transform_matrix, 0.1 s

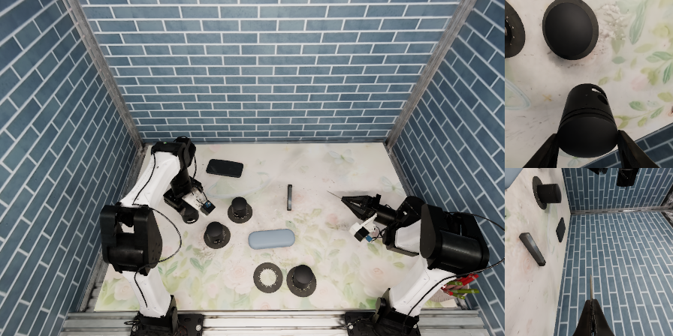R 335 -246 159, 48 88 0, 1 0 100, 2. L 325 270 152, -3 2 -100, -81 58 4, 56. Camera -130 62 889, 64 0 -77, -1 -100 0
right matrix: -0.875 0.008 0.483 0.335 0.483 0.001 0.875 -0.246 0.006 1.000 -0.005 0.159; gripper: 0.002
left matrix: -0.585 -0.811 -0.033 0.325 -0.811 0.584 0.022 0.270 0.002 0.039 -0.999 0.152; gripper: 0.056

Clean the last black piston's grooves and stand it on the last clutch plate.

right matrix: -0.918 0.006 0.395 0.316 0.395 0.002 0.918 -0.216 0.005 1.000 -0.004 0.158; gripper: 0.000
left matrix: -0.740 -0.672 -0.017 0.297 -0.672 0.740 0.002 0.203 0.011 0.013 -1.000 0.173; gripper: 0.015
